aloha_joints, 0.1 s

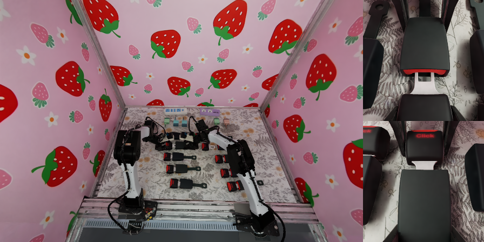R joints 34 143 112 -34 -43 -55, 395 99 18, -12 74 -66, 99 15 -2, 47. L joints 3 119 72 -39 45 83, 379 210 18, 10 -70 -71, -99 -15 0, 53. Camera -108 49 903, 62 9 -78, 13 -99 -1
[0.054, 2.076, 1.258, -0.673, 0.778, 1.450, 0.55, 0.597, 2.504, 1.949, -0.587, -0.747, -0.952, 0.49]

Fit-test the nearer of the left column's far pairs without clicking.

[0.077, 2.080, 1.274, -0.714, 0.784, 1.490, 0.41, 0.601, 2.515, 1.941, -0.603, -0.725, -0.956, 0.37]
